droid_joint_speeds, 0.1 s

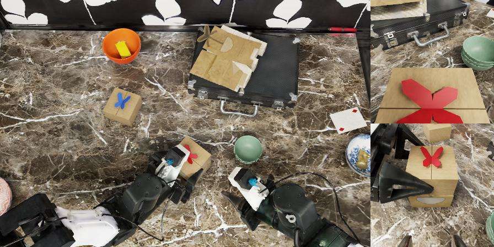R joints 41 49 14 5 -9 -5, 201 -92 110, 55 68 -48, 78 -63 -1, 36. L joints -51 96 23 50 -11 -3, 274 14 75, 72 -59 -37, -64 -77 0, 78. Camera -1 -3 939, 40 2 -92, 1 -100 -2

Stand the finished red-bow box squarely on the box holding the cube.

[0.00, 0.00, 0.00, 0.00, 0.00, 0.00, 0.62, -0.02, 0.02, 0.00, 0.02, -0.04, 0.03, 0.00]
